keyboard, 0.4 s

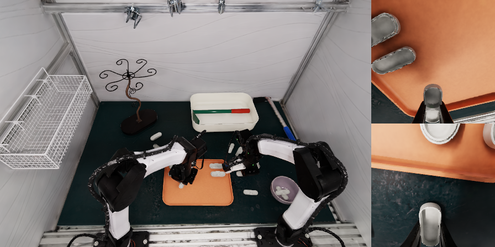R 282 848 421, 0 100 0, -12 0 99, 23. L -5 802 356, -2 100 -3, 91 1 -41, 18. Camera 865, 1 76 65, 100 -1 0

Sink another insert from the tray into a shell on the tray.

R> x5 L> a13 w20 e16 x5
